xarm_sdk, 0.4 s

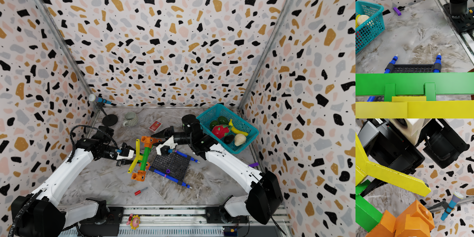R 244 40 315, 5 97 -23, 53 17 83, 39. L 195 118 236, -3 -91 -40, -95 15 -27, 36. Camera -114 -55 889, 64 -1 -76, 0 -100 1
right.set_servo_cartesian([244.2, 40.2, 315.1, 105.5, -30.3, 168.8])
right.set_gripper_position(317)
left.set_servo_cartesian([195.3, 117.8, 236.4, -146.6, -61.1, -128.9])
left.set_gripper_position(292)

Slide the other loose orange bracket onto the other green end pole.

right.set_servo_cartesian([245.7, 16.7, 312.1, 109.2, -44.3, 163.7])
right.set_gripper_position(312)
left.set_servo_cartesian([232.3, 124.1, 229.2, -154.8, -59.9, -114.2])
left.set_gripper_position(192)
